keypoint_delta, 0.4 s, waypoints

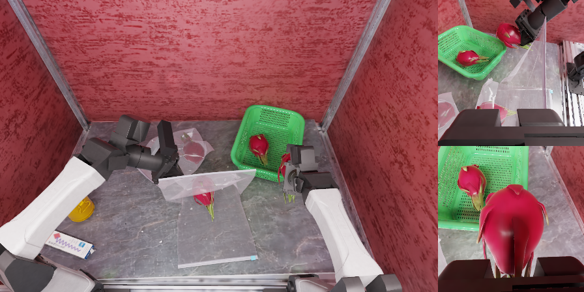R 244 725 415, 13 79 60, 98 -2 -19, 13. L -108 612 393, 79 58 19, 25 -2 -97, 0. Camera 886, 1 77 64, 100 -1 0

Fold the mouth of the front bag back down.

R508488572510494505484495511 L503509463491509505490508505
